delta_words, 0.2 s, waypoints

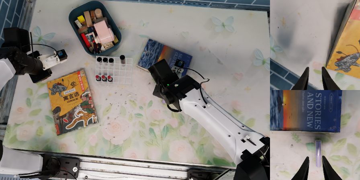R 126 700 162, 8 96 26, 93 2 -36, 27. L -353 693 245, -2 98 21, 45 19 -87, 27. Camera 750, 0 97 23, 100 0 0

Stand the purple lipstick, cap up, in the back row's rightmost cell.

R right 4 up 2 near 2 tipright 1 close 1 L tipaway 0
